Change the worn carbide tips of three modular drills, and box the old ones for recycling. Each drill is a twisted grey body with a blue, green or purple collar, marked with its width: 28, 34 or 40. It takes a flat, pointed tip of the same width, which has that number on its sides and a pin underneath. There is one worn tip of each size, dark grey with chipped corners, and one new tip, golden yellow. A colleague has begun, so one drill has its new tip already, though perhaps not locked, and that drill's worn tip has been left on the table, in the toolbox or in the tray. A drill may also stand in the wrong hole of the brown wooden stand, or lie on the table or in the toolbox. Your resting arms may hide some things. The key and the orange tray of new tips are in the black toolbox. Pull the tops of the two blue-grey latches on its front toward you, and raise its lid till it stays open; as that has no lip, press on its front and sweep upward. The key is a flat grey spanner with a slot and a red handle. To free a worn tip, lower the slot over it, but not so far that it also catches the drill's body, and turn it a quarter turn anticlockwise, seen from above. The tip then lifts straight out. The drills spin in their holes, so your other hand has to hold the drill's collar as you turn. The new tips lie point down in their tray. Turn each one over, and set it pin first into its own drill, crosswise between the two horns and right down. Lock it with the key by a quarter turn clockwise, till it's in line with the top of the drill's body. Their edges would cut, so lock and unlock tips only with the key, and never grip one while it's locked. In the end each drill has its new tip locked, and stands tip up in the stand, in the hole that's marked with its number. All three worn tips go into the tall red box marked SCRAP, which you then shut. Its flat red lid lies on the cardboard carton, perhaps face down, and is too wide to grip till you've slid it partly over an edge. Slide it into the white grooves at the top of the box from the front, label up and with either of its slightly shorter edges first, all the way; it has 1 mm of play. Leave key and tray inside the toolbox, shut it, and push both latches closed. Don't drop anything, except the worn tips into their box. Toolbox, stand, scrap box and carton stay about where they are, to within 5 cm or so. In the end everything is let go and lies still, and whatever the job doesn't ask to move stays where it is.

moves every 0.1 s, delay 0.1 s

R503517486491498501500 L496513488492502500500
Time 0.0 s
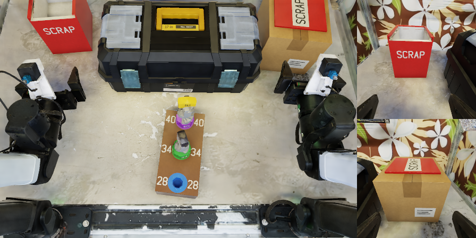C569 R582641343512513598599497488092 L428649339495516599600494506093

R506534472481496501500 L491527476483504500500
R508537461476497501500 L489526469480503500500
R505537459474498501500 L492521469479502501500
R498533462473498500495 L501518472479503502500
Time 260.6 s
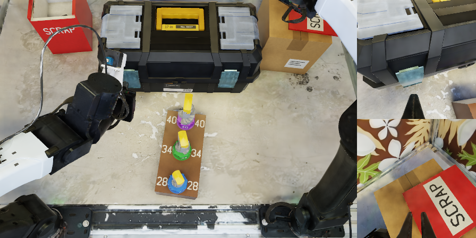C569 R580629381539571559579507439008 L472645327524559577596497472000

R480492466524499529505
R479490465527499530500
R479495462527499531505
R480499461527499532500
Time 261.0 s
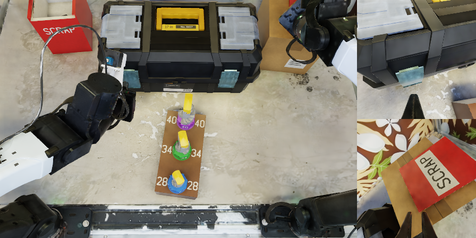C569 R576629364523566572573537443012 L472645327524559577596497472000

R480503461528497533506
R481505461530496533500
R487506468530493532506
R494503476531492531500
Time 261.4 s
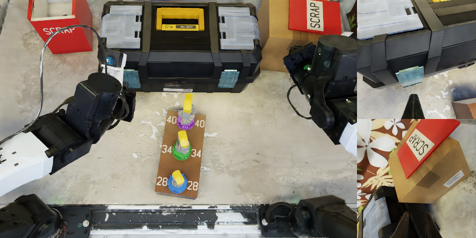C569 R573635345506551586558568455019 L472645327524559577596497472000

R506497492530491528506
R512491501529490525500
R520482512527490522506
R524478516525489520500
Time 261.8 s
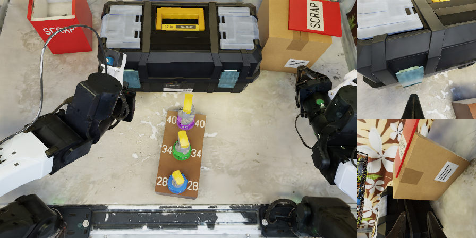C569 R581643339497532595537589471026 L472645327524559577596497472000

R531476522523490520505
R535478523521491520500
R533478524519493519500
R531474525518494516500
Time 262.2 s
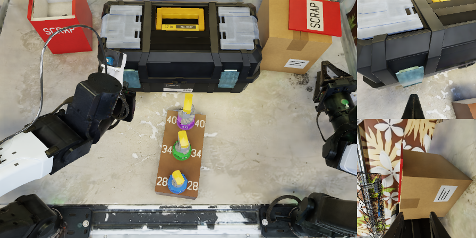C569 R597645345494518598514597483032 L472645327524559577596497472000

R527476523516495512500
R527483520512497511500
R515492518507497507500
R504498517503496503500
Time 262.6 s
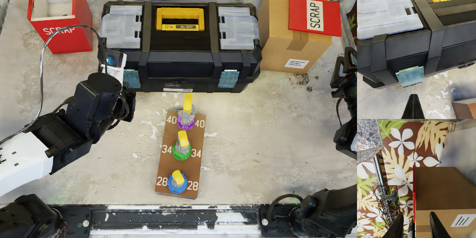C569 R608640352494504600501600496032 L472645327524559577596497472000

R497500511502496501500
R496503507500496500500
R495506504500496501500
R494506504499496501500
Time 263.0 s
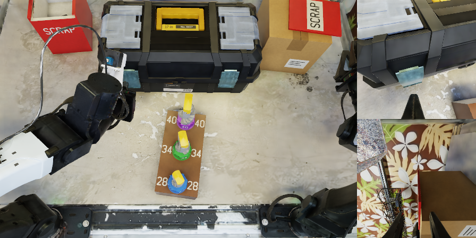C569 R610638354495502600500600498032 L472645327524559577596497472000

R494506504499496501500
R494506504499496500500
R496506503500497500500
R497504502
R498500501
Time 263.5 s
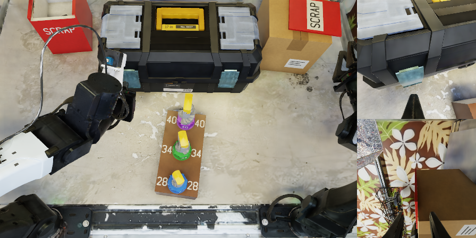C569 R609640355492503600499600497032 L472645327524559577596497472000

R499497500
R500497500
R500498500
hold
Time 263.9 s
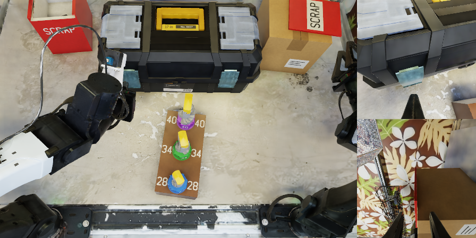C569 R609640355491502600500600498032 L472645327524559577596497472000

hold
hold
R497499500501495500500
R493498499502489500500
R495500499502487500500
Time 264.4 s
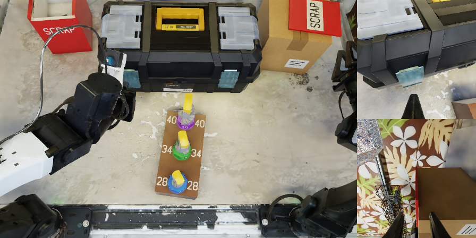C569 R608639356489501599500600499032 L472645327524559577596497472000

R498502498502487500500
R501503498502489500500
R502503498501491501500
R502503498501493501500
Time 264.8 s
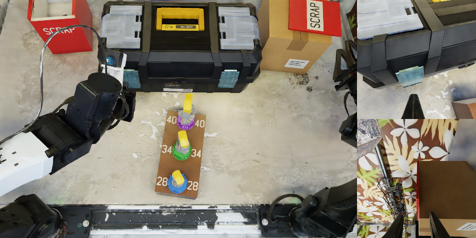C569 R608639356478498597500600502032 L472645327524559577596497472000

R502502498501494501500
R504503498501496501500
R505503499500497501500
R503502503
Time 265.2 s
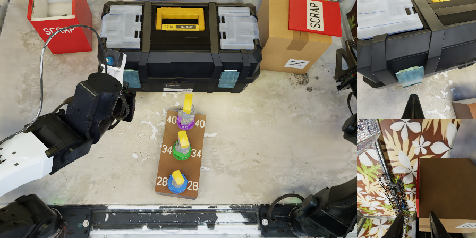C569 R608639356472497596499600503032 L472645327524559577596497472000

R501502508
R500503507
R501506504
R501507501
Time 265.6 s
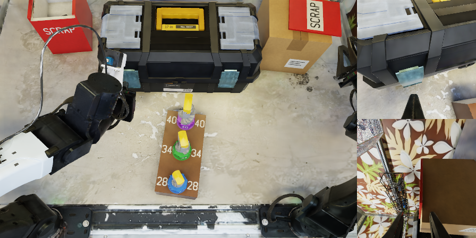C569 R608638358470495595501600505032 L472645327524559577596497472000

R502507501498501502500
R502507501498501502500
R502507501498501502500
R502504500
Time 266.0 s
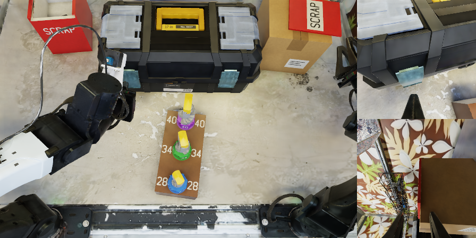C569 R608639358470496595500600504032 L472645327524559577596497472000

R502502500
R502502500
R502502500
R501502500
hold
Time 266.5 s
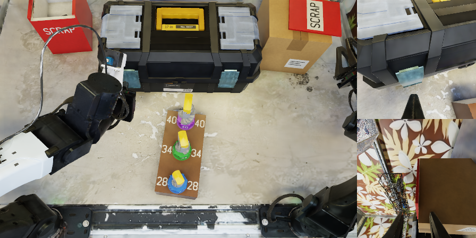C569 R608640358470496595499600504032 L472645327524559577596497472000

hold
hold
R499502509499500500500 L511494494496502489514
R498502518498501501500 L521489487491503479507
R495501526499500500500 L530477483488505469506
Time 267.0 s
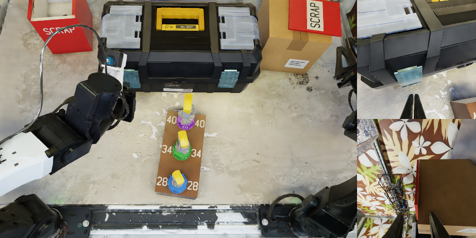C569 R608640359471496596499600503032 L473645327526559576596493472006

R493500527 L535464481487506463500
R494501521 L537454483488507460506
R495500515499500499500 L537453485488507460505
R498500509 L535454487488507460507
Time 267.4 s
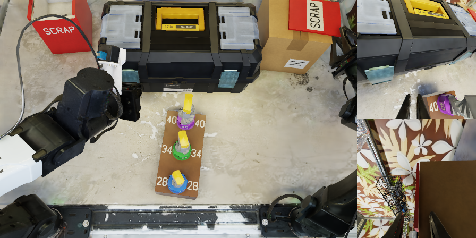C569 R606639367470496595498600503032 L483637322549554568586460470010

R500501505 L532451491488507460505
R500502502 L529446495490507458507
R499502501 L528440498492507457505
R499501501500500498468 L527438499493506457507
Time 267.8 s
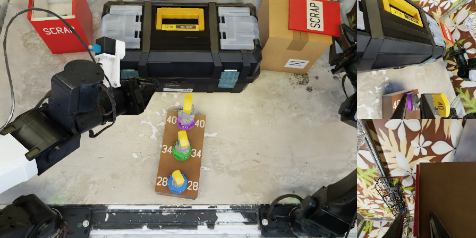C569 R606639368470497595498600503032 L491627320569542559565428475018

R499500501501500498468 L525439500493506458505
R499500501501499499489 L523444501492506460507
R498502500 L521450502492505462505
R498501500 L518458499493505467500
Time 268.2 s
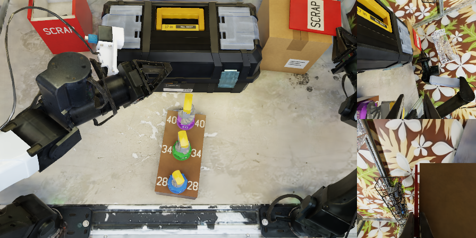C569 R606639369470497595499600503005 L499613321582518555532407481027

R498501500 L516464497494505472500
L514472495495505477500
R498501500 L515480493496505481500
R498498497 L518490498498504489500
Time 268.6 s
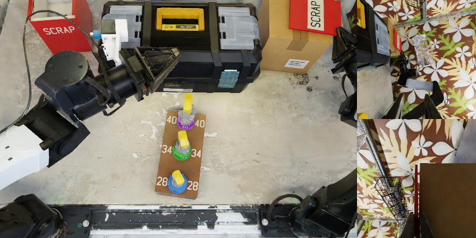C569 R606639369470496595499600504005 L504603321585498552505401488028

R497496495 L521498504499503495500
R496494481500498500496 L515499506
R494492468500497499496 L509492504
R493490455499497499496 L502484501504499496500
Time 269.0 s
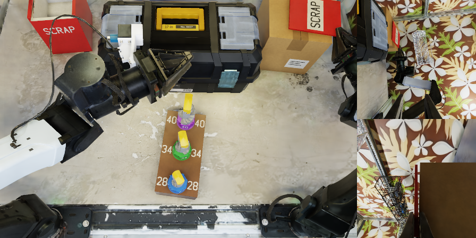C569 R605639367470496595499600503005 L509607322587500550504400492028

R495488449 L501482501504499496500
R489485449501497499496 L501484501504499497500
R483481450502496499496 L501484501503500497500
R471477445502493500496 L500487501503500497500
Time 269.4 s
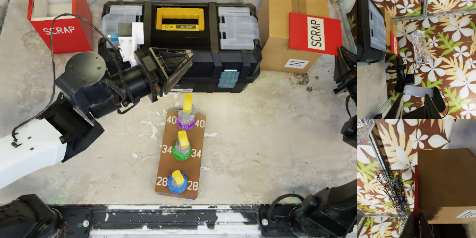C569 R603639352468500595497600499005 L509606322587498550503400491028

R464476439501491502496 L500492500
R457476440499489503496 L500497499
R453478444498487505496
R446477457498484504496
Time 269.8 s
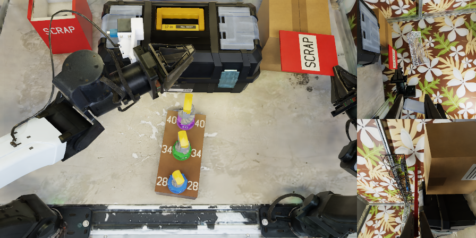C569 R592631334461498592497600501005 L509603323587495550501401489028

R442478466498483504496
R437476484499480503496
R434476497500479502496
R439474511500479502496
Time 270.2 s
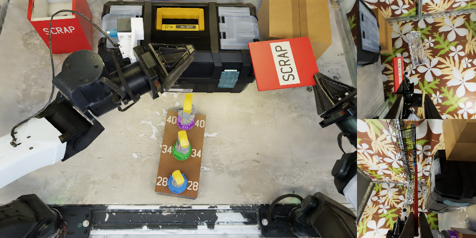C569 R570620323441494580500600507005 L509603323587495550501401489028

R446466521502481501496
R458464525504486500496
R465466524504489499496
R474468520505493499496
